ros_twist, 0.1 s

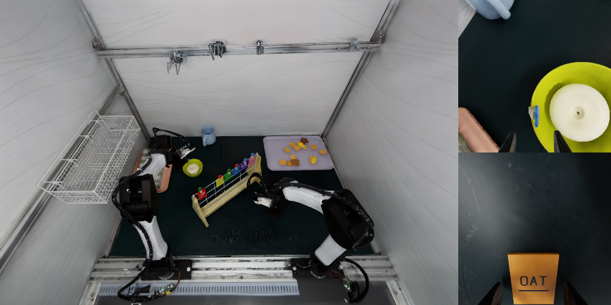R 224 -165 19, -1 -1 -100, 86 -52 0, 49. L 496 287 106, 55 -27 -79, -74 -60 -31, 30. Camera -121 33 895, 64 1 -77, -1 -100 -2

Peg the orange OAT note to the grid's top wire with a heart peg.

right_twist: {linear: {x: 0.000, y: 0.000, z: 0.000}, angular: {x: 0.00, y: 0.00, z: 0.00}}
right_gripper: {position: 0.049}
left_twist: {linear: {x: 0.017, y: -0.006, z: -0.018}, angular: {x: 0.00, y: 0.00, z: 0.00}}
left_gripper: {position: 0.030}
